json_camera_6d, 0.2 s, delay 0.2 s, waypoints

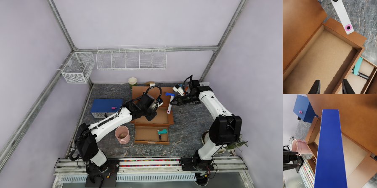R 216 66 819, -77 30 56, 61 10 79, 12. L 83 126 779, 52 20 83, 54 67 -51, 30. Camera 888, -1 -63 -77
{"right": {"position": [0.216, 0.066, 0.819], "rotation": [-0.184, -0.949, 0.255, 0.605, 0.095, 0.790], "gripper": 0.012}, "left": {"position": [0.083, 0.126, 0.779], "rotation": [0.659, -0.711, -0.245, 0.539, 0.674, -0.505], "gripper": 0.030}}

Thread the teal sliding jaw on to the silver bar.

{"right": {"position": [0.217, 0.068, 0.819], "rotation": [-0.182, -0.947, 0.266, 0.606, 0.105, 0.788], "gripper": 0.001}, "left": {"position": [0.094, 0.183, 0.788], "rotation": [0.430, -0.873, 0.232, 0.866, 0.325, -0.381], "gripper": 0.029}}
